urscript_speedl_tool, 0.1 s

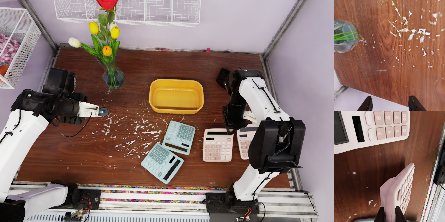R 265 730 269, 3 92 -39, -1 -39 -92, 14. L -290 649 319, 1 92 39, -12 39 -91, 44. Camera 840, 2 90 44, 100 -2 0

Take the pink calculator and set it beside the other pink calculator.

speedl(in_tool([-0.001, -0.031, 0.046, -0.16, 0.00, -0.01]), a=5) # right
rq_move(255) # right
speedl(in_tool([0.000, 0.000, 0.000, 0.00, 0.00, 0.00]), a=5) # left
rq_move(128) # left
